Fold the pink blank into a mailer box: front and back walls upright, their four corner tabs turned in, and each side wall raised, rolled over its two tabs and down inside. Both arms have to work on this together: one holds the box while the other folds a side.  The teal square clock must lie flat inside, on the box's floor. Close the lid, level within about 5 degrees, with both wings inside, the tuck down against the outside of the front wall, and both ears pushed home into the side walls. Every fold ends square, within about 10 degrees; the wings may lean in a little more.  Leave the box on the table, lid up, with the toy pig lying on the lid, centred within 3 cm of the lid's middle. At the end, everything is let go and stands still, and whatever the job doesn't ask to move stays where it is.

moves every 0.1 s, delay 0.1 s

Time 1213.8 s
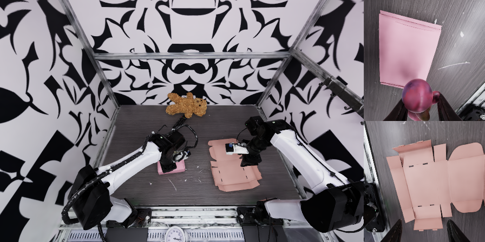C551 R575657320481598492509509599060 L487673318500600508532508405040

L511508529505505495500
L511510528505504495500
L510507525505503495500
L510506521505502495500
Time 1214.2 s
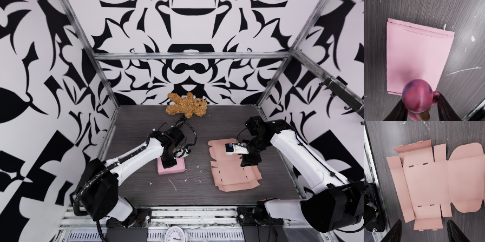C551 R575657320481598492509509599060 L487676323501600508528508404040

L509506517505502495500
L509508515504502495500
L507511513504501496500
L505513511503501496500
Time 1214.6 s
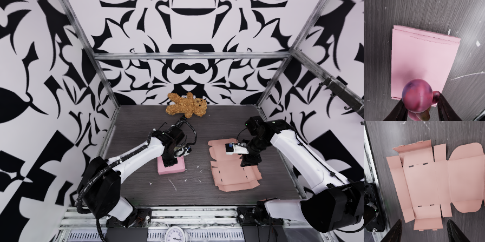C551 R575657320481598492509509599060 L489677325503599510528509404040

L504515509502501497500
L505512510502501497500
L505508510503501497500
L505506509503501497500
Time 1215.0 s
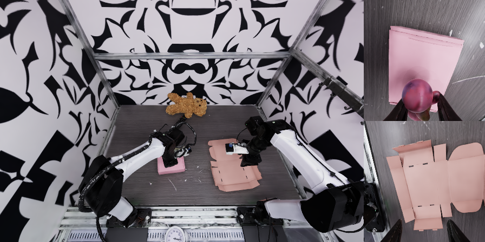C551 R575657320481598492509509599060 L489680325502599510527509404040

L504505509503501497500
L504504508502501497500
L503504508502501497500
L503504507502501497500
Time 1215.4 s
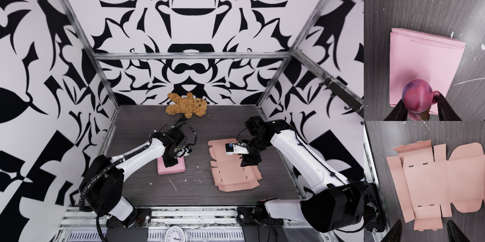C551 R575657320481598492509509599060 L489680326504599511527510404040

L502503505
L502502503
L502500502
hold
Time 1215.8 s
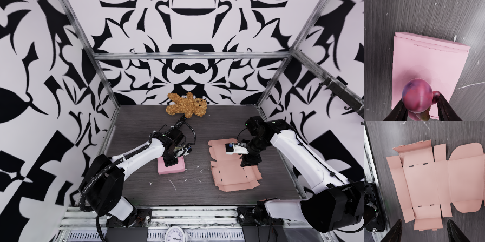C551 R575657320481598492509509599060 L490681327506599512527511404040

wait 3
L498503500
L497505500
L496508500
L497508500
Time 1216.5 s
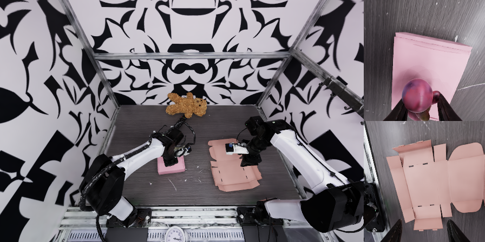C551 R575657320481598492509509599060 L489682327506599512527510404039

L499507500
L500507501
L500505501
L501503501
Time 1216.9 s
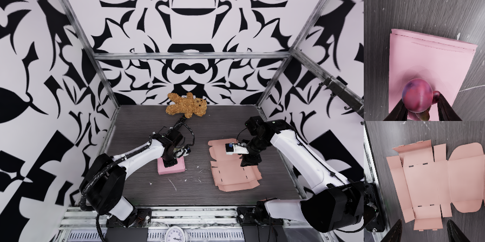C551 R575657320481598492509509599060 L489684327506599512527510404039

L501502500
hold
hold
hold
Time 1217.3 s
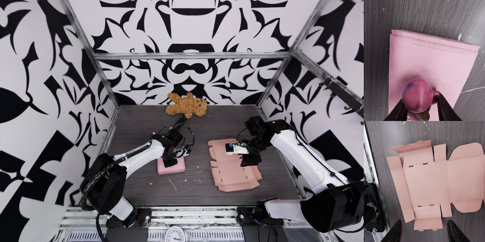C551 R575657320481598492509509599060 L489685327506599512527510404039

hold
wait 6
L500500500500500501514
L499500500500500501513
L499500500500499501508
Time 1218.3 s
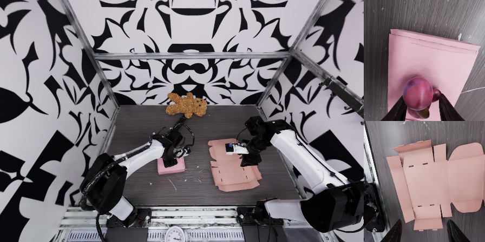C551 R575657320481598492509509599060 L489685327506599512527510404047

hold
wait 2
L499499501500499500510
L499499501500500500510
L500499500500500500506
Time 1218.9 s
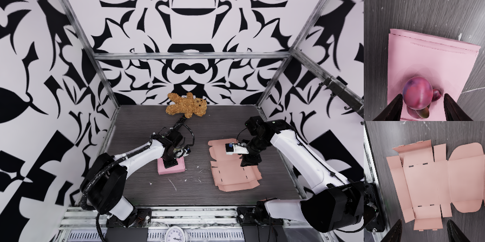C551 R575657320481598492509509599060 L489685327506599512527510404058

hold
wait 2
L500499500500500500510
L500499500500500500510
L500499500500500500506
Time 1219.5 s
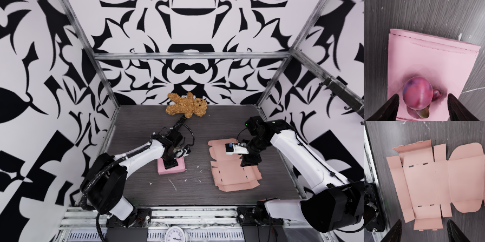C551 R575657320481598492509509599060 L489685327506599512527510404068

hold
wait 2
L499485499
L498470497
L495457494500499499500
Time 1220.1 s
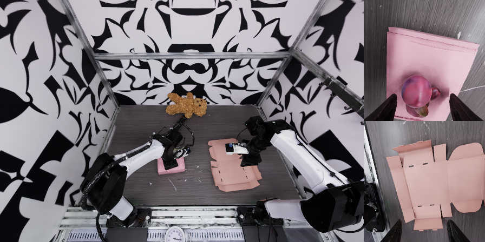C551 R575657320481598492509509599060 L488684327505599511527509404071

L492449491500497498500
L481445484497492496500
L472445478494488495500
L464446475492485494500
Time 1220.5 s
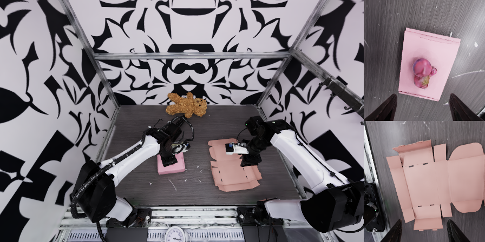C551 R575657320481598492509509599060 L485667326507599512533509406071

L464446471490484493500
L476464475492489495500
L488481480493495496500
L497496485494499498500
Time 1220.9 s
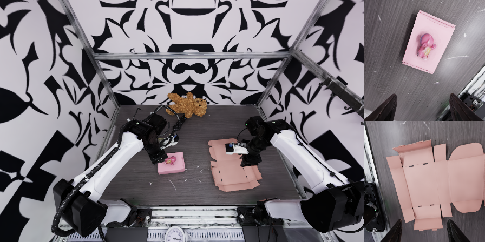C551 R575657320481598492509509599060 L476654321510599509546503411071

L500498491496500498500
L501498496
L501498498
L501498499
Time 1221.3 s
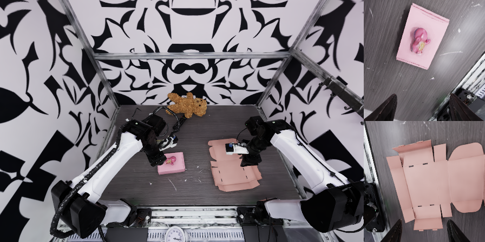C551 R575657320481598492509509599060 L476654319511599505546499411071

L501498500
L501498500
L501498500
L500498501
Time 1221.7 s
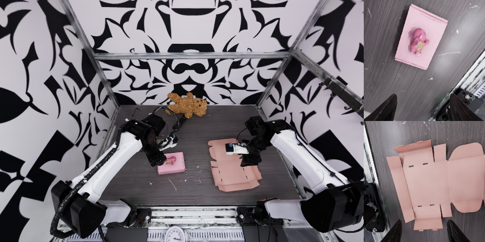C551 R575657320481598492509509599060 L476654319512599504546498411071

L500498501
hold
hold
hold
hold
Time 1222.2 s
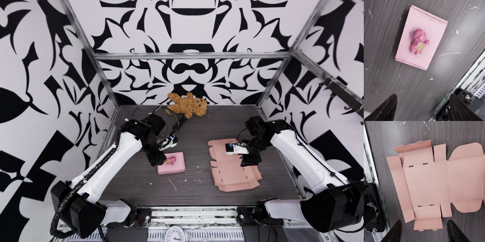C551 R575657320481598492509509599060 L477653319512599505546499411071

hold
hold
hold
hold
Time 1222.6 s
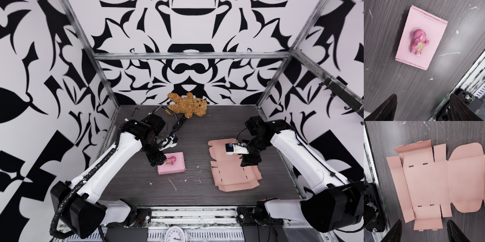C551 R575657320481598492509509599060 L477653319512599505546499411071

hold
hold
hold
hold
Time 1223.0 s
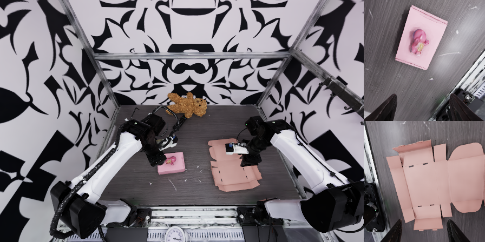C551 R575657320481598492509509599060 L477653319512599505546499411071

hold
hold
hold
hold
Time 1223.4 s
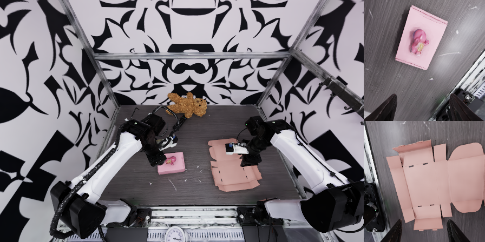C551 R575657320481598492509509599060 L477653319512599505546499411071

done
